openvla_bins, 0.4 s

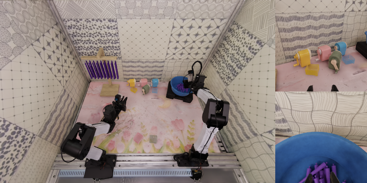R 422 -92 994, -14 -37 92, 99 -13 10, 22. L -97 50 844, 42 -69 58, 91 33 -27, 22. Camera 881, 0 -63 -77

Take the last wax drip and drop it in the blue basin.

130 121 100 132 128 129 61 128 128 128 128 128 128 61
